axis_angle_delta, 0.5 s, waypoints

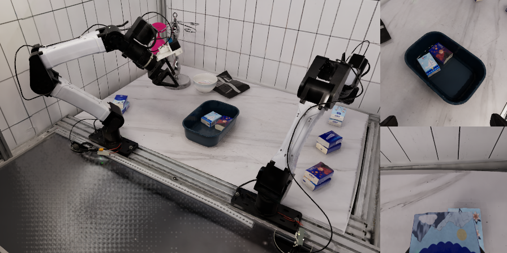R 592 -381 121, 72 8 -69, 1 -99 -11, 42. L 176 135 247, 49 -58 -65, -76 -65 0, 88. Camera -589 -391 718, 69 41 -59, 52 -86 1

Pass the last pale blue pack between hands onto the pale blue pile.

right position: 1.6 -2.0 -3.1; rotation: -0.90 -0.43 -0.02 6.2; gripper: 3.5
left position: 0.0 0.0 0.0; gripper: 8.9
